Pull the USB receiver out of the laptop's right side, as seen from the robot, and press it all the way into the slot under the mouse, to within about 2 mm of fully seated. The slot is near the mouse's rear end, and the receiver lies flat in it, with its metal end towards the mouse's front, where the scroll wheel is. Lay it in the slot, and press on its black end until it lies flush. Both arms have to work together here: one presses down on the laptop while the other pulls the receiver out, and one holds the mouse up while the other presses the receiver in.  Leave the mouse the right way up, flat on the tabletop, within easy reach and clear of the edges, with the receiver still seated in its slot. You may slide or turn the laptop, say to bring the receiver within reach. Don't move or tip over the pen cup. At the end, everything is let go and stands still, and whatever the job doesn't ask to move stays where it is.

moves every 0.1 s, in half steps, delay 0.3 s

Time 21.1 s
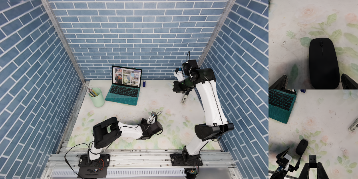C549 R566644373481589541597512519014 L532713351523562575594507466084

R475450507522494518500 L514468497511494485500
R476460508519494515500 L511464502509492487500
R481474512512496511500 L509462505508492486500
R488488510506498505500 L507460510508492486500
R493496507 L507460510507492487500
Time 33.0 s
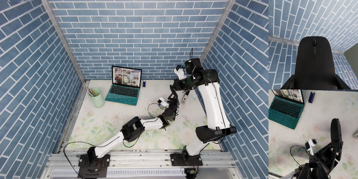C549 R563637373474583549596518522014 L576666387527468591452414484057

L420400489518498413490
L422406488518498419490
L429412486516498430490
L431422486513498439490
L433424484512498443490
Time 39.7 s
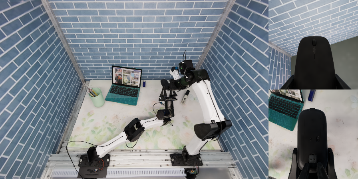C549 R560646381473585545596519522013 L558649386494445583405478478057

hold
hold
hold
hold
R501500496
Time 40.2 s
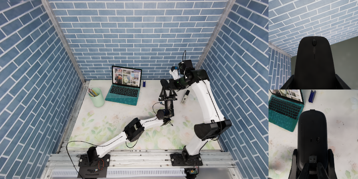C549 R560647382472584546596519522014 L557649387494445583405477478057

R501500496
R501500496
R501500496
R501500496
R501500496
R501500496
R501500496
R501500496499500499514
R501500496499500499509
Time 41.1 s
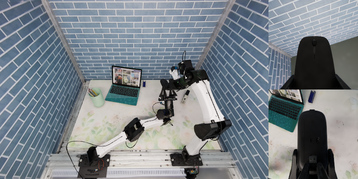C549 R559647382473584546596519522014 L557649387494445583405477478057

R501502496499500499505
R500502497 L504500501
L504500501
L504500501
hold
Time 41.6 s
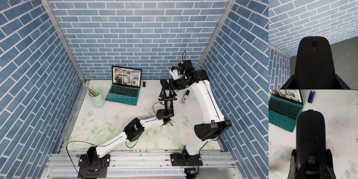C549 R560646382474584547596518522023 L557649387493445583405479478057

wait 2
R503494497
R504486496
R506480497496500504500
R506480503496500507500 L500512506
R503488508498500509500 L496518510496496502490
R503490511502500507500 L496520510494496500490
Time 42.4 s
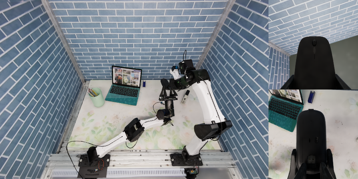C549 R560644380474585546596518522023 L557647386494443582405479479057

R502488515506500505500 L496520510494496500490
R501488517507500504500 L497520506494496500490
R499488518507500504500 L497522506
R501488520507500504500 L499522504
R501490520507500504500 L500524506
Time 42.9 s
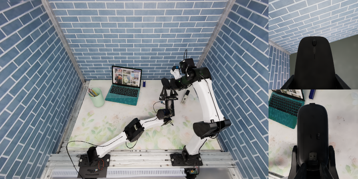C549 R560644379472586542596521521023 L558646386494442582404479479057

R502492515506500503500 L503524506
R499492513507500501500 L503524506
R499492510507498501500 L503516503
R499494507 L501504501
R500496503
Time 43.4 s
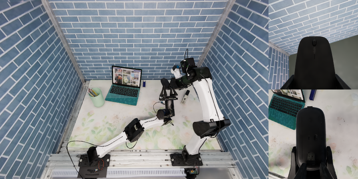C549 R560643380471585543595522521023 L557647386493444582405480478057

hold
hold
hold
hold
hold
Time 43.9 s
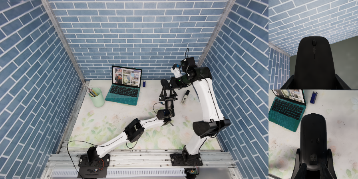C549 R560642381470584545595522522023 L558649386493444583405479478057

hold
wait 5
R500498497500500500477
R500498497500500500477
R500498497500500500492
hold
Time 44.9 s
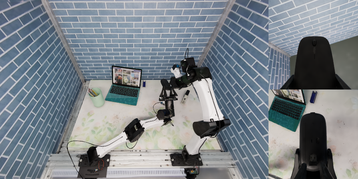C549 R560643381470584545595522522016 L558648386493444583405479478057

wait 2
R497504503
R495508506499502499500
R493518507
R492526509500502497500
R492530509
R491520510
R491514510 L499496499
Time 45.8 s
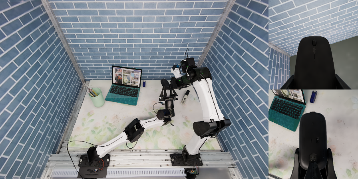C549 R560644381470585544595522522000 L558648386493444583405479478057

R492518512 L499494499
R489524512 L499494499
R489528509 L500494497
R489532509 L498492496
R489534506494502497500 L500492497
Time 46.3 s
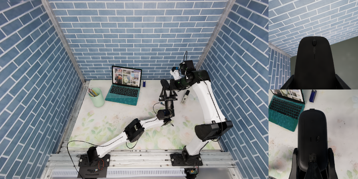C549 R560647381471584546595521522000 L558650387493445583405478478057

R490534505491502498500 L501492496
R492530503491502498500 L501490496
R492530500490502496500 L503490494
R492530500490502496500 L503490494
R492530500490500496500 L503490494
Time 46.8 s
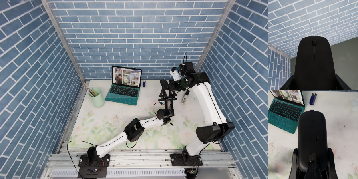C549 R560647382470582549595521522000 L557650388492446584405477477057

R492530500490500496500 L503490494
R492528500489500498500 L503490494
R494528500489500498500 L504490493
R494528497489500498500 L502490491
R494526497489498498500 L504490493
